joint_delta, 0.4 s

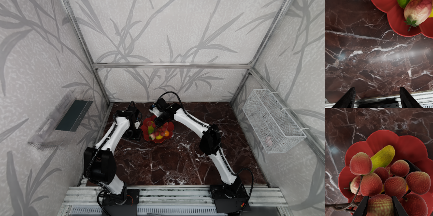R joints 42 136 132 -59 -5 0, 414 87 144, 28 38 -88, 69 -72 -8, 31. L joints -13 92 81 -77 0 -1, 283 236 157, 3 0 -100, -22 -98 0, 63. Camera -136 78 907, 67 -3 -74, -5 -100 0

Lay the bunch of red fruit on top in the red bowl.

R496462546419501495522 L500500500500500500501
